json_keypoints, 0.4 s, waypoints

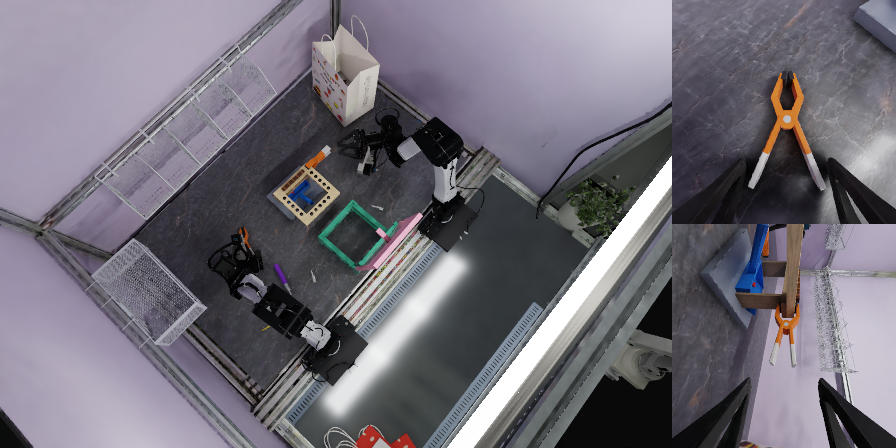R 410 -214 120, 62 78 -8, 4 7 100, 66. L 421 275 14, 49 -40 -77, -62 -78 0, 79. Camera -11 290 1498, 18 -20 -96, -74 -67 0
{"right": {"points": [335.5, -307.6, 129.3, 408.1, -216.9, 76.7, 411.3, -210.5, 162.6]}, "left": {"points": [362.0, 322.4, 106.8, 390.3, 236.0, 14.2, 452.2, 313.3, 13.9]}}

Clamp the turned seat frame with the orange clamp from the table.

{"right": {"points": [335.8, -307.7, 129.0, 408.3, -216.9, 76.4, 411.3, -210.6, 162.6]}, "left": {"points": [363.1, 322.3, 107.6, 403.4, 252.5, 14.0, 440.0, 298.3, 13.9]}}
